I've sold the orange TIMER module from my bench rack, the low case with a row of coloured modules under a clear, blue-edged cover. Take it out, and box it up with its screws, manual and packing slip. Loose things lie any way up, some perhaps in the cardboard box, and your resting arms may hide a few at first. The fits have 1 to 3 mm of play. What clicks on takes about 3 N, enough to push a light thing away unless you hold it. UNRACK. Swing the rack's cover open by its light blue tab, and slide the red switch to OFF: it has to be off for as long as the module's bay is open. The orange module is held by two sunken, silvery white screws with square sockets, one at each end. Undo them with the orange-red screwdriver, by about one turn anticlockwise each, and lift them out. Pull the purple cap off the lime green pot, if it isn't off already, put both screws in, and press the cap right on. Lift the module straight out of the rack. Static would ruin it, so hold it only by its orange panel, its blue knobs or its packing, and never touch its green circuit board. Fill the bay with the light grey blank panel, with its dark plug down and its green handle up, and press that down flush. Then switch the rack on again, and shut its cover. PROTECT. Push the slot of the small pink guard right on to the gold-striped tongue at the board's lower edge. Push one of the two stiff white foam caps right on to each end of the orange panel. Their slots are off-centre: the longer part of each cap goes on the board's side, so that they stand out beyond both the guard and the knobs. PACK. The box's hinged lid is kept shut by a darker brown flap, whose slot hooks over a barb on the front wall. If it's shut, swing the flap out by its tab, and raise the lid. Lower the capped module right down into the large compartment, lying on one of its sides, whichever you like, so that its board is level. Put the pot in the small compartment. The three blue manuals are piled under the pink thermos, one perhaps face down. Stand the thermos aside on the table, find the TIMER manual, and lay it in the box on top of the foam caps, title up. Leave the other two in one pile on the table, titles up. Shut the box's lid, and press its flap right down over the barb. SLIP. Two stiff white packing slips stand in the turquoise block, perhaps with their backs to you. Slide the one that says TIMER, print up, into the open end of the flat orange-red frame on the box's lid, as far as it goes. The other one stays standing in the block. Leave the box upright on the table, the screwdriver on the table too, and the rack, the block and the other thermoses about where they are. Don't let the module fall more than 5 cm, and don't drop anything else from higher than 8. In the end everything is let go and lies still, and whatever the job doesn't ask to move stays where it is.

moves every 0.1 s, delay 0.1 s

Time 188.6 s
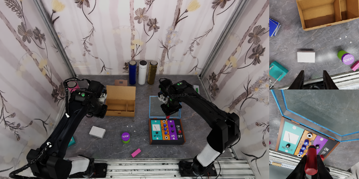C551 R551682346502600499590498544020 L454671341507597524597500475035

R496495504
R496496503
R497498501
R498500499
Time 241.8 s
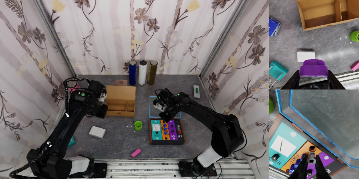C551 R549697345495600506576500565017 L454671341507597524597500475051

R500497502
R500497502
R500497502
R499498502
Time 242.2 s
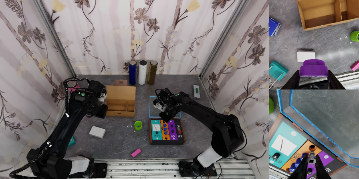C551 R549696345495600506576500565017 L454671341507597524597500475051

R499498502
R500500502
hold
hold
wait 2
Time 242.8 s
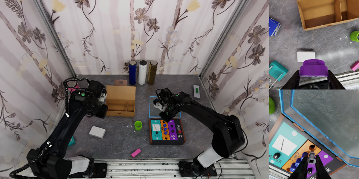C551 R549696345494600507576500565017 L454671341507597524597500475051

hold
hold
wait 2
R482494497498497499490
R464488495497495498490
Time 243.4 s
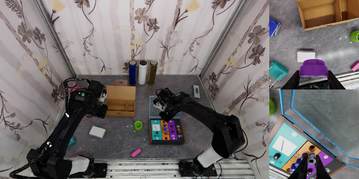C551 R548695345494600508576499566017 L454671341507597524597500475050

R441487493496492497490
R430496489493491494490
R430508485490491491490
R431515484490492490490
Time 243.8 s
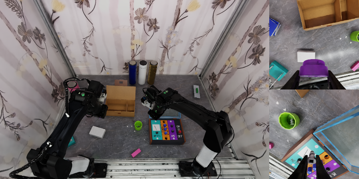C551 R523689345492599507565499576017 L454671341507597524597500475050

R448524485491495490490
R463532487492497491490
R487533490493500491490
R499531494495501493490
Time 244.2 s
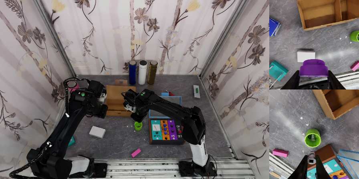C551 R506695341497600502559500581017 L454671341507597524597500475050

R505522497496502495490
R505517497497501496490
R504515497497501496490
R505514497497501496490
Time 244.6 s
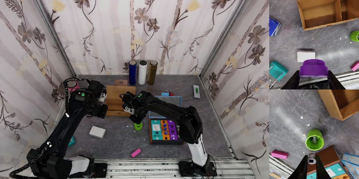C551 R506697341498600501559500581017 L454671341507597524597500475050

R505514497497501496490
R505514497497501496490
R504513497497501496490
R503511498498501497490
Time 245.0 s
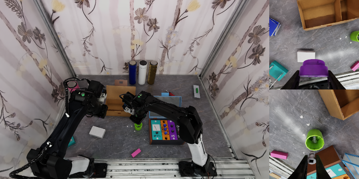C551 R506698340499600500559500581017 L454671341507597524597500475050

R502507499498501498490
R502503499
hold
hold
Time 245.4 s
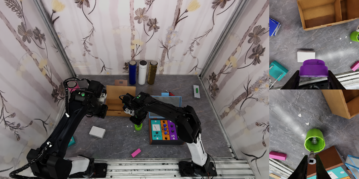C551 R507700340501600499560500580017 L454671341507597524597500475050

hold
R501502501
R501505502
R502511502
R502514503
R500512503
R498510504
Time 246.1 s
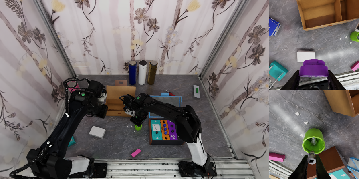C551 R508703340502600498561500580017 L454671341507597524597500475050

R497509504
R498511502
R498511502
R498511502
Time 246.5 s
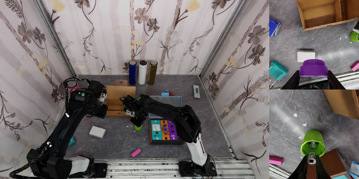C551 R508706340502600498561500579017 L454671341507597524597500475050

R498510502
R499507502
R498504502
R498502502
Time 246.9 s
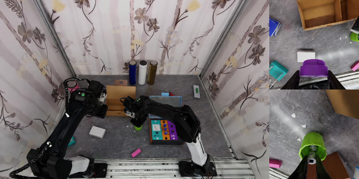C551 R508708340502600498561500579017 L454671341507597524597500475050

R499502502
R499502502
R499502502
R500502501
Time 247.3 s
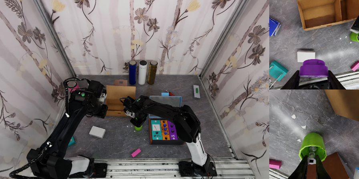C551 R508709341501600499561500579017 L454671341507597524597500475050

hold
hold
hold
hold
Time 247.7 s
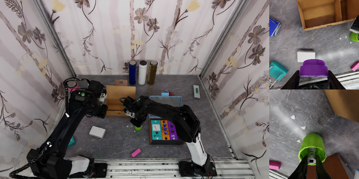C551 R508709341501600499561500580016 L454671341507597524597500475050

R500500500500499499514 L510505500496492498490
R500500500500499499507 L519511500492484495490
R500491500 L532518501486474492490
R499482500 L538523503483465490490
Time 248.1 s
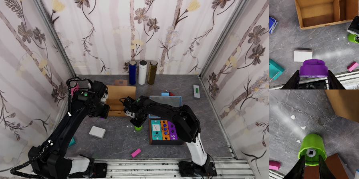C551 R508709341501600498560500580025 L457673341507598521598497481050

R514469501502505502500 L542523504482460489490
R530460501504510503500 L544521503482457488490
R553454500506516504500 L545520504482455487490
R565445501509520506500 L547520505482454487490
